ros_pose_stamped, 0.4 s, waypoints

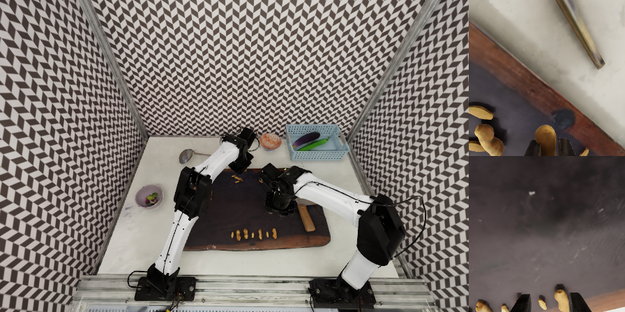R 248 -87 99, 3 3 -100, -24 -97 -3, 31. L 473 35 80, 27 -15 -95, 69 -66 30, 14. Camera -101 74 865, 63 0 -77, 1 -100 1
right_pose: {position: {x: 0.2479, y: -0.0872, z: 0.0995}, orientation: {x: -0.992, y: 0.122, z: -0.011, w: 0.014}}
right_gripper: {position: 0.0312}
left_pose: {position: {x: 0.4730, y: 0.0352, z: 0.0802}, orientation: {x: 0.905, y: 0.396, z: 0.094, w: 0.125}}
left_gripper: {position: 0.0138}

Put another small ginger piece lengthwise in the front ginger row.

right_pose: {position: {x: 0.3332, y: -0.1067, z: 0.0922}, orientation: {x: -0.927, y: 0.375, z: -0.001, w: 0.000}}
right_gripper: {position: 0.0314}
left_pose: {position: {x: 0.3147, y: 0.0721, z: 0.0987}, orientation: {x: 0.975, y: 0.203, z: 0.069, w: 0.052}}
left_gripper: {position: 0.0000}
